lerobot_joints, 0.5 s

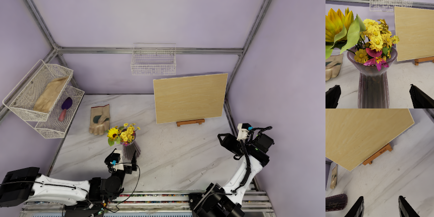R joints -48 57 49 -52 -50 -8, 245 -376 212, 77 29 -57, -14 -80 -59, 49. L joints -84 61 12 36 -77 -13, 183 112 187, 99 -13 -6, -13 -99 1, 93. Camera -120 -61 902, 63 -1 -78, -1 -100 1
{"right_j1.pos": -48.3, "right_j2.pos": 57.1, "right_j3.pos": 49.0, "right_j4.pos": -52.3, "right_j5.pos": -49.6, "right_j6.pos": -7.8, "right_grip.pos": 53, "left_j1.pos": -84.4, "left_j2.pos": 60.6, "left_j3.pos": 12.1, "left_j4.pos": 35.5, "left_j5.pos": -77.0, "left_j6.pos": -13.0, "left_grip.pos": 100}

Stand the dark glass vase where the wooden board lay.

{"done": true}
